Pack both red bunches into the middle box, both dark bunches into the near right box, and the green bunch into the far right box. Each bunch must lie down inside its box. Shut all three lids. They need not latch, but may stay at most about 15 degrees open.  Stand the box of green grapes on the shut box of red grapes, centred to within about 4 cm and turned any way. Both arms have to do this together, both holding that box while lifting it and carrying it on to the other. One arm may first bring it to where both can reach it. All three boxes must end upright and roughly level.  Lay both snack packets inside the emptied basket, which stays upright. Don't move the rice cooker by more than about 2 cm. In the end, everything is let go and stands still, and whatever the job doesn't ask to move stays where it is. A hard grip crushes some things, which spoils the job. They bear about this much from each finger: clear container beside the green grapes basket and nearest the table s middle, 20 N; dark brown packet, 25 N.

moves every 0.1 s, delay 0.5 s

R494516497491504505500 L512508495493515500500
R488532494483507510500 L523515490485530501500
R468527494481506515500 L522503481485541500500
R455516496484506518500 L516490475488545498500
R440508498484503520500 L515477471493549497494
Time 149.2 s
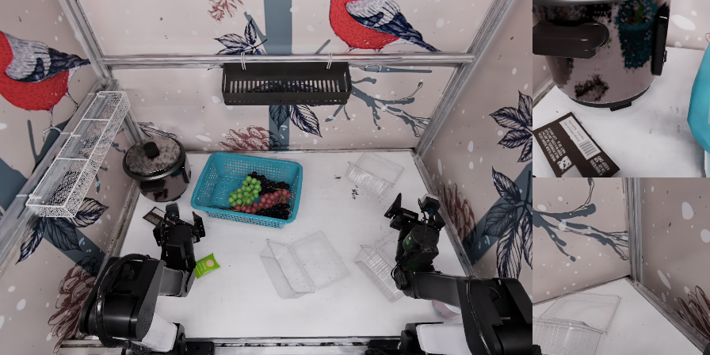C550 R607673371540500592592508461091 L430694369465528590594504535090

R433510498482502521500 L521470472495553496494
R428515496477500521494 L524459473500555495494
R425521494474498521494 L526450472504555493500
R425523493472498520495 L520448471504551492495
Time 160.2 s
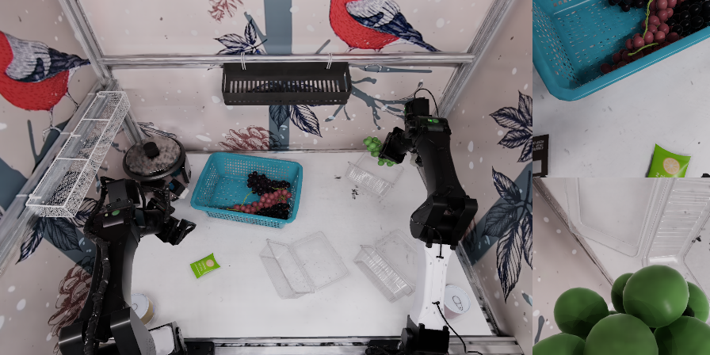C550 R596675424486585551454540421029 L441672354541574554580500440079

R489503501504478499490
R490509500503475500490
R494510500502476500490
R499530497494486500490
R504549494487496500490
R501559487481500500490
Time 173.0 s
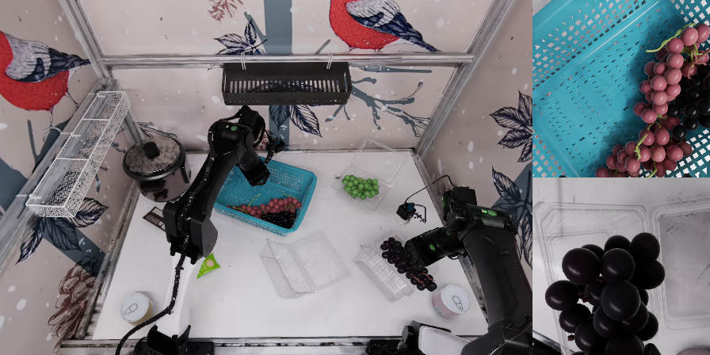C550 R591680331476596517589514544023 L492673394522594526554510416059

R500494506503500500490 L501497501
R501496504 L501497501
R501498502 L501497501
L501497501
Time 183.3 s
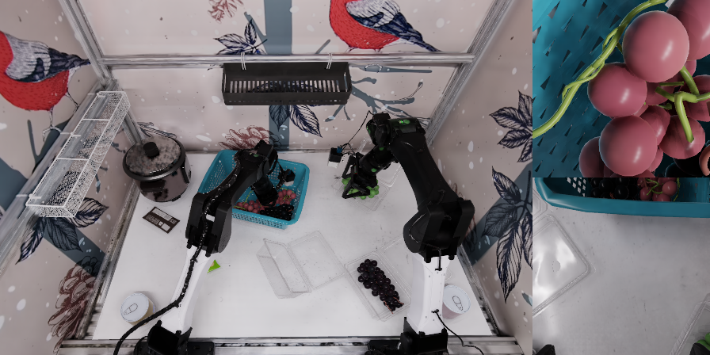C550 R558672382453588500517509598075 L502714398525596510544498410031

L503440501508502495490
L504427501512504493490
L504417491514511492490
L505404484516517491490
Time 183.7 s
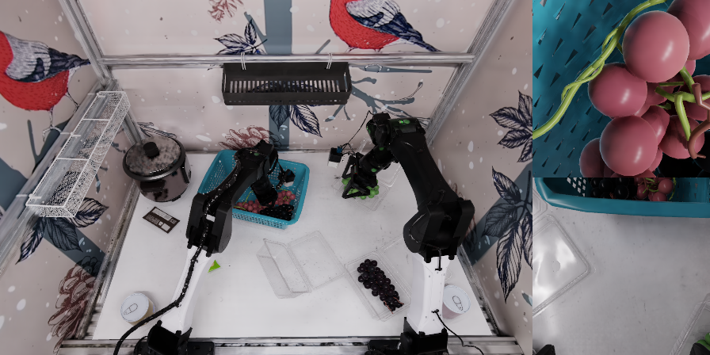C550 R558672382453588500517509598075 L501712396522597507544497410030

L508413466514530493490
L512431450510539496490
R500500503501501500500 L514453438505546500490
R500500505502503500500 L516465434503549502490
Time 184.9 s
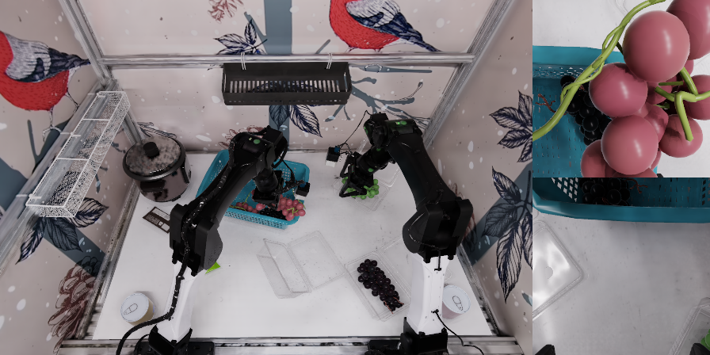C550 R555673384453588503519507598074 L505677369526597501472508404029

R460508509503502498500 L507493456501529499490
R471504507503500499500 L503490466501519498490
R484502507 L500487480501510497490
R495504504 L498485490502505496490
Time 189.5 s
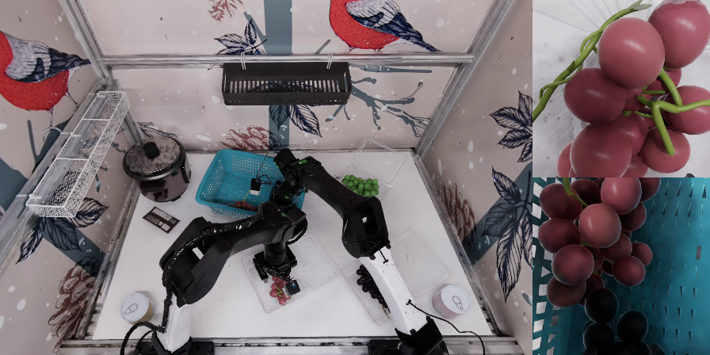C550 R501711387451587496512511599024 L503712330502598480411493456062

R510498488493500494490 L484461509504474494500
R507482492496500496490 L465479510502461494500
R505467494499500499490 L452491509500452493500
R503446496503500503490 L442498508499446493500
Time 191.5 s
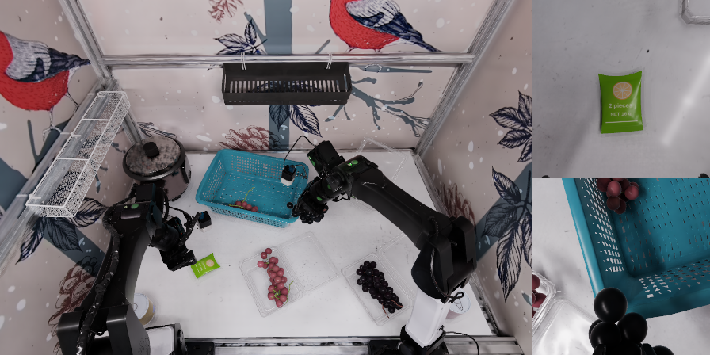C550 R526677365458589520554507584018 L445684336529594517549500413076

R561515453503534501490 L499502502
R554519458504529501490 L499501502
R547519463504525501490
R531513474505517502490
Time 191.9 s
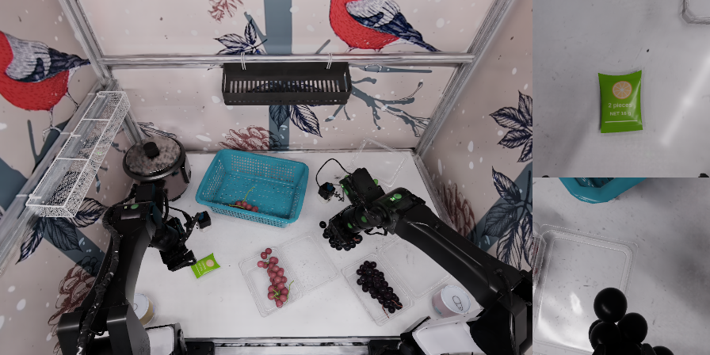C550 R546677346470591530580507560018 L445684336529594516550500413076

R520507483505510503490
R509500493505505503490
R505496499504503502490
R502494501504502502490
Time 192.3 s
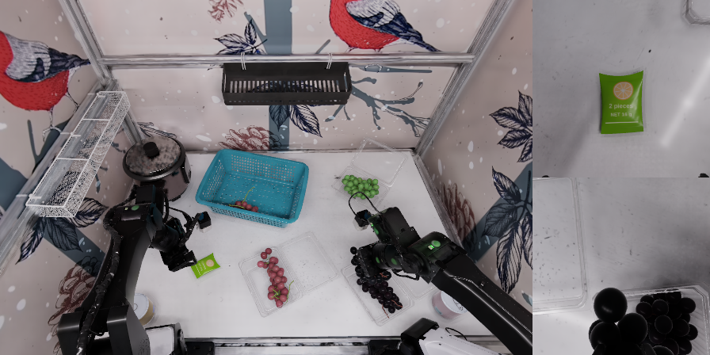C550 R564685330481591537594505534018 L445685336529594517551500414076

R502494502504502501490
R502493502504502502490
R502494502504502501490
R501494501504501501490
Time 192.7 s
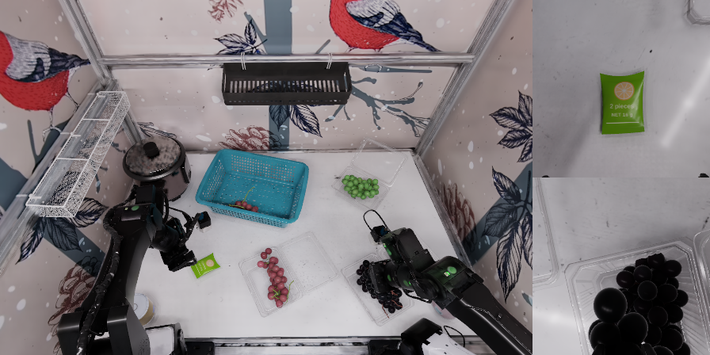C550 R570689323484590540597506525018 L445685336529594518551500414076

R501496501503501501490
R501498501
hold
hold
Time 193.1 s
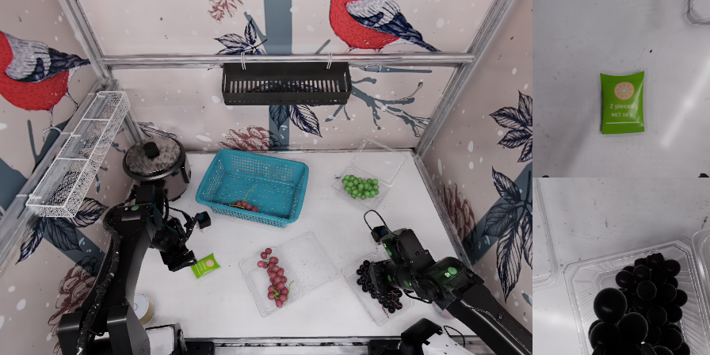C550 R570689323484590541597506524018 L445685336529594518551500414076

hold
R498505498504497499490 L503499509501506504500
R497510496508494498490 L505498518502512507500
R494523497508494500490 L514495536501522509500
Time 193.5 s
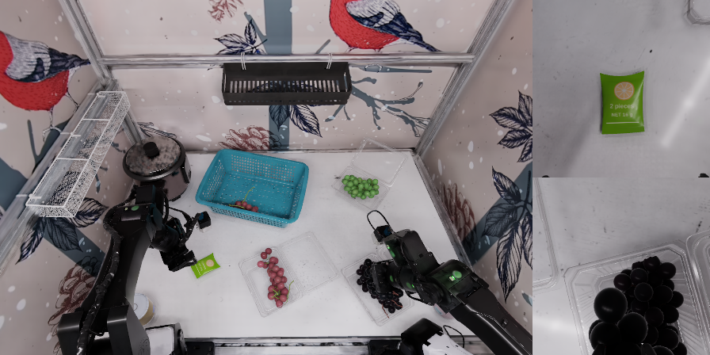C550 R571687324484588544597506523018 L445685336529594518551500414076

R492532501507495502490 L522492550501530511500
R493535505504497502490 L528490559501536511500
R493533506503497502490 L530491558500538512500
R494525505503497502490 L530490557500538512495
R495522504502497502490 L530491556499538512495
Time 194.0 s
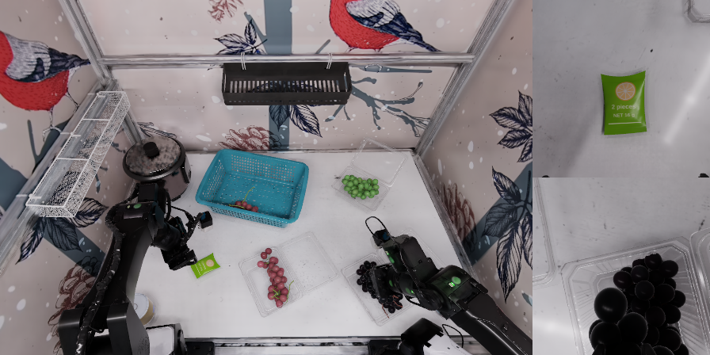C550 R571691322484587546596504526018 L446684338527595516547502412076

R498522502 L528493551498534510500
R500523499499498499490 L526496546498530509500
R503519496497498498532 L522499537500521506500
R505517491495498496532 L521500532502513503500
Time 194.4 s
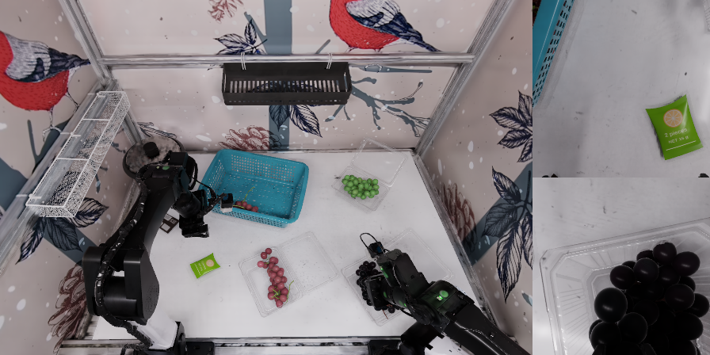C550 R570703321483586548596504528018 L455681359522597511514508401075

R509518486492499495523 L513502516500508502500
R509514484491499495500 L508505505498505502500
R511506480490499494514 L504508496496504502500
R513499475489499493514 L503509496496503502500
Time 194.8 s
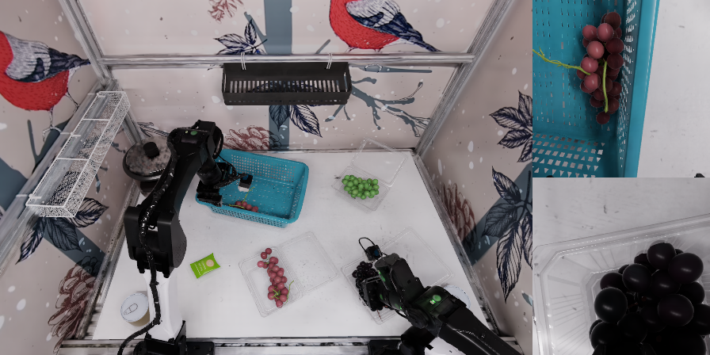C550 R570708323481584550596505528022 L465676380518598510482513402072

R513487473489499494525 L504509498497503502500
R513478474490499494518 L504508499498502502500
R510460484494500495511 L504507500498502502500
R509447492498501495500 L503505501
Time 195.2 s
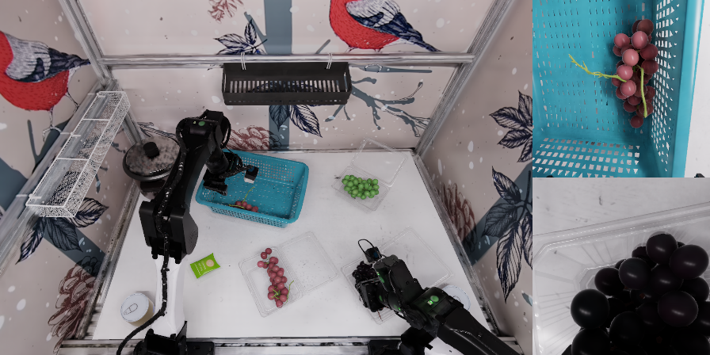C550 R570710322482585549596504528052 L468675387518598512475516404072

R504446504507500493500 L501502501
R500454511514497490500
R490473510521488483496
R482482511527481478495
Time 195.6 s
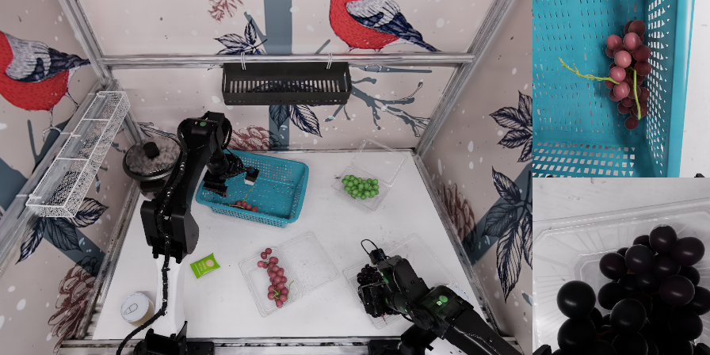C550 R573705318486589544596502527079 L468676386517598510474514405072

R473489508531473474492
R470495508533470472495
R468497506534468470493
R464496504535467470495
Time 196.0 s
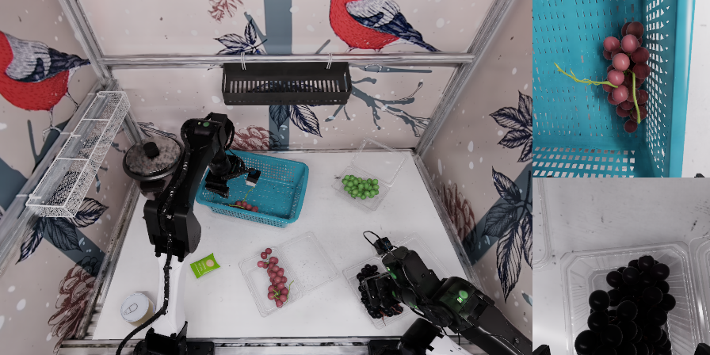C550 R572689319487585552595495532080 L469677386516598508473513405072

R461494502536466471492
R459494500535466472495
R461493499535467474493
R460492498534467475495
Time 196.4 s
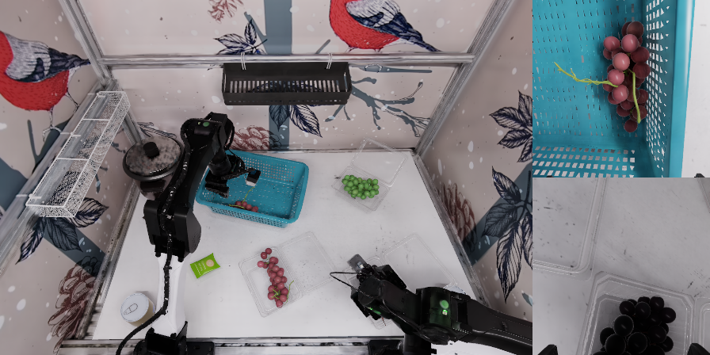C550 R562689318485572568573462557071 L469677386516598509473513405072

R465495497531469476494
R468497496527471476500
R475496496520478483500
R480496496514484490500
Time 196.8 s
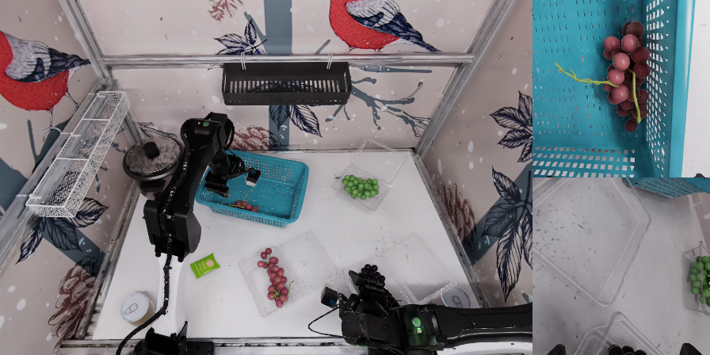C550 R550692317474554580532427560062 L469677386516598509473513405072

R484502497507491499500
R487510497501495504500
R488517497499497505500
R488522497498496504500
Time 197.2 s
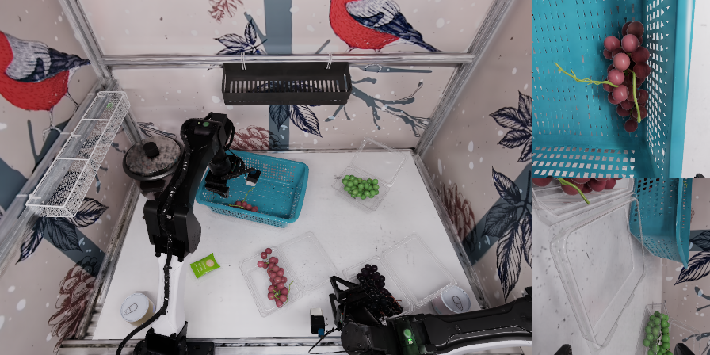C550 R543695317461541583495409542056 L469677386516598509473513405072

R487522497498495503500
R485519498499494502500
R481506504500494503500
R479498510501493504500
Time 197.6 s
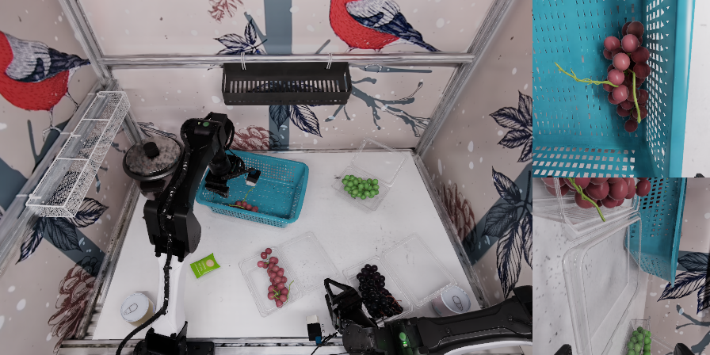C550 R540698316456536582487407534056 L469677386516598509473513405072

R479491514502494506500
R480492514502494504500
R480493514502494504500
R480493514502494504500
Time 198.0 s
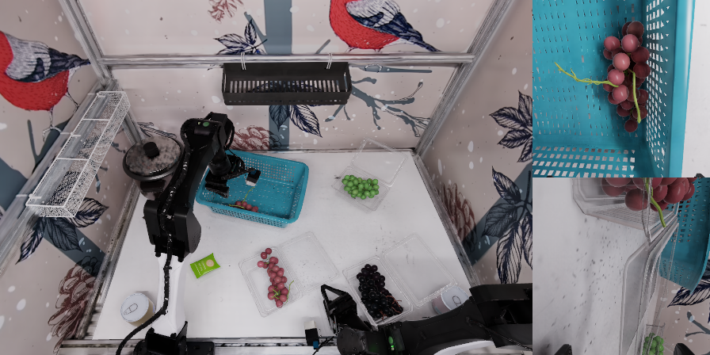C550 R540709316457540581480408535056 L469677386516598509473513405072

R481496515502495502500
R481496515501495501500
R487500512500496497500
R494505509498496493500
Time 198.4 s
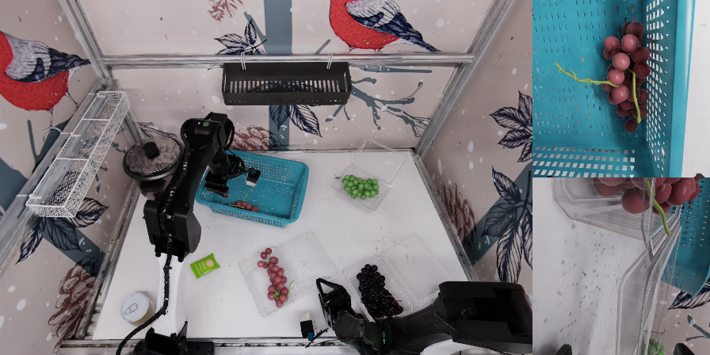C550 R537709322457539581481408534056 L469677386516598509473513405072

R502502505497497491500
R507496503496498491500
R505482502498500496500
R504478502499502498500
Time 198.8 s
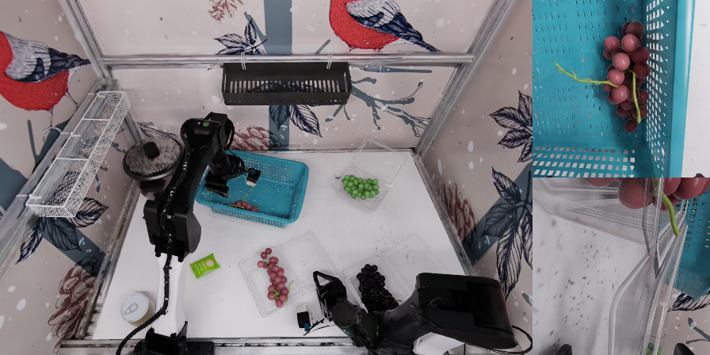C550 R536710327458539582479408534056 L469677386516598509473513405072

R507486496499504497500
R511491492499505498500
R518498484500506498500
R523502479500506498500
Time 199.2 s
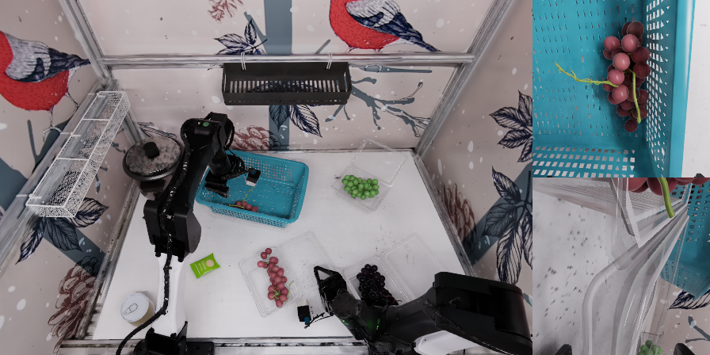C550 R537708330460541582477409535056 L469677386516598509473513405072

R525506474501504496500
R528510473501503494500
R523502479501501492500
R518493486501500492500
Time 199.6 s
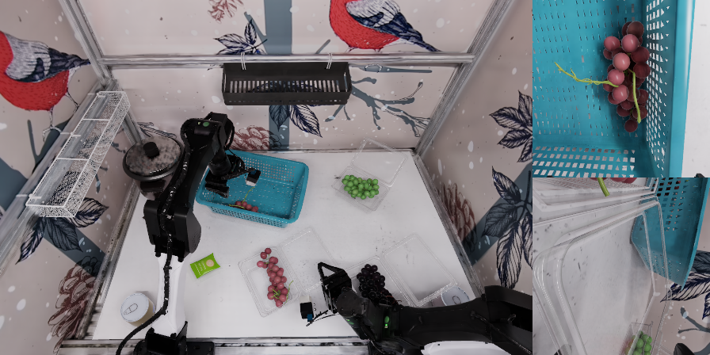C550 R539701329461540583480408535056 L469677386516598509473513405072

R512485492499500492500
R505479493497499493500
R510474494491500493495
R516472493485501493495
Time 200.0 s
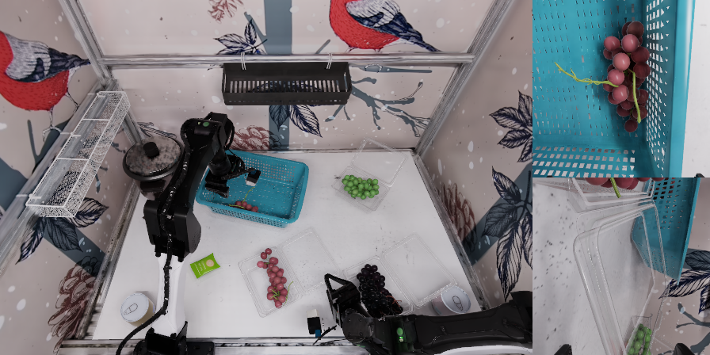C550 R542700320459539583481408534056 L469677386516598509473513405072

R526480489474503492488
R535491485465505491490
R541501482459504488485
R542504477456502486489
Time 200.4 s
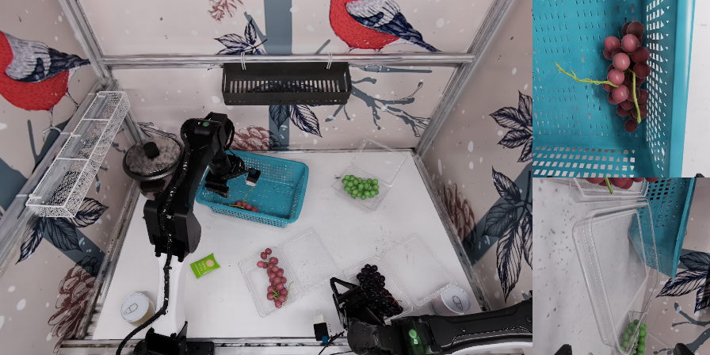C550 R545695317459541582478409535055 L469677386516598509473513405072

R529506477466498490494
R515509477478494492500
R505514478486490493500
R502509485492492495500
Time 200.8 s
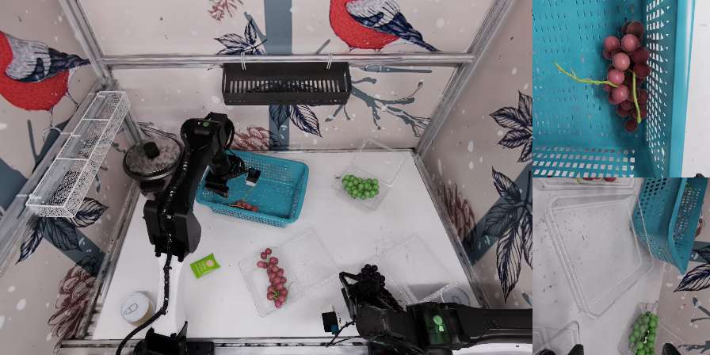C550 R550683316463557573481418554040 L469677386516598509473513405072

R500505490495494497500
R500502493496496498500
R500501495497497498500
R499499497
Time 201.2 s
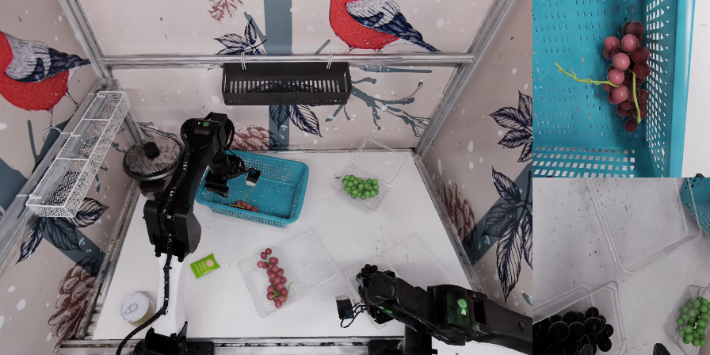C550 R558682313471578556481438576032 L469677386516598509473513405072

R499498499
R499497500
R499498501
R499498501
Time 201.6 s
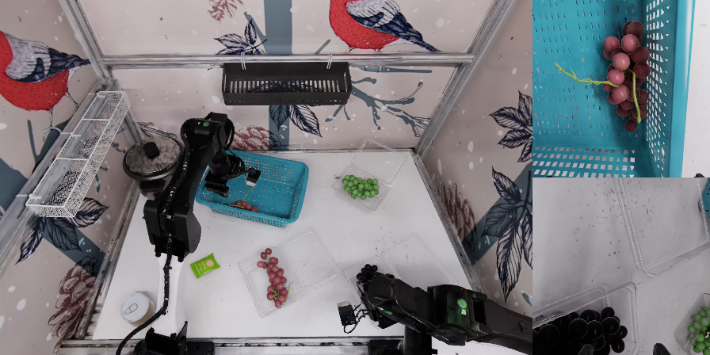C550 R559684310471581551476443578032 L469677386516598509473513405072

hold
hold
hold
hold
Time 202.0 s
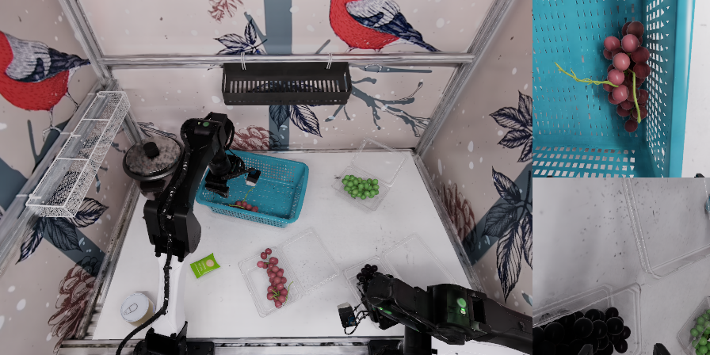C550 R559684310471582549474444579032 L469677386516598509473513405072

R510493499490503501490
R520486497478506500490
R531480498470511500484
R533484492465509498489
R532491489464507498489
R530493488465507498494
R523495494475507499491
R518496500484508499495
R509500497490504500500
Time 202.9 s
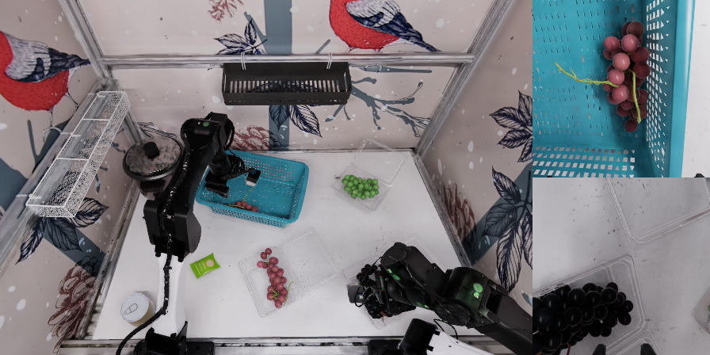C550 R567677314478589541490457590015 L469677386516598509473513405072

R505500493494502501500
R501501490495500501500
R500502490496500502500
R499501491496500502500
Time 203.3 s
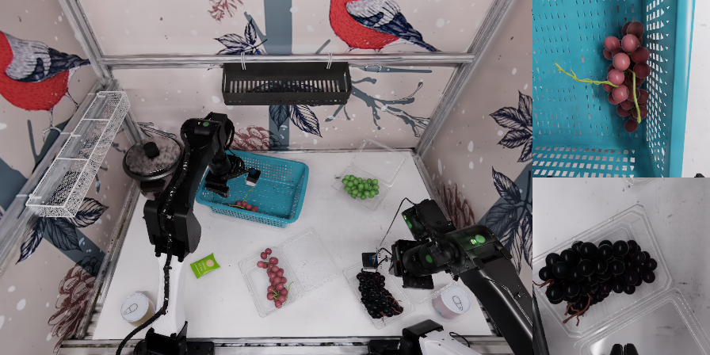C550 R577673318486597517506483598000 L469677386516598509473513405072

R499502492496500502500
R499501493497500501500
R500501495
R500501497
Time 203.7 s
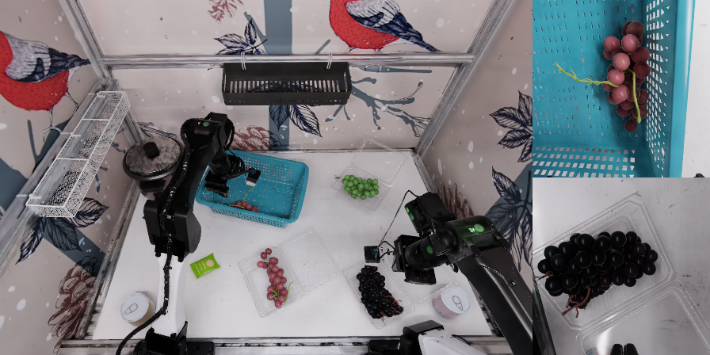C550 R579672319487598514508487599000 L469677386516598509473513405072

hold
hold
hold
hold
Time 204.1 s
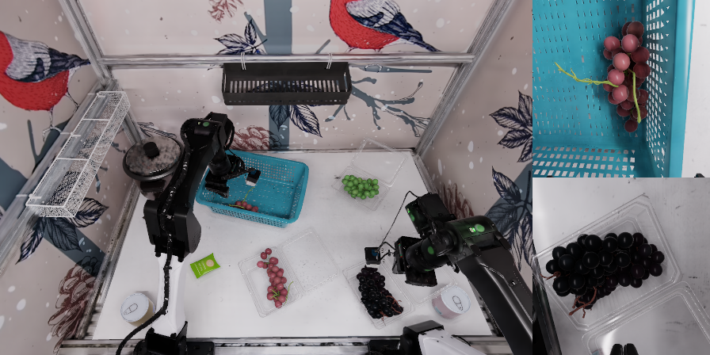C550 R579673317486598512508489599000 L469677386516598509473513405072

R504502507498506503500 L502511505499498501500
R508503514497513507500 L504523509499497503500
R520506525493525509500 L510540514496497505493
R528508533491533510500 L515559517493498506493
R534509538489538510500 L514568516492499506495
R537508540489541510500 L510565514494500504500
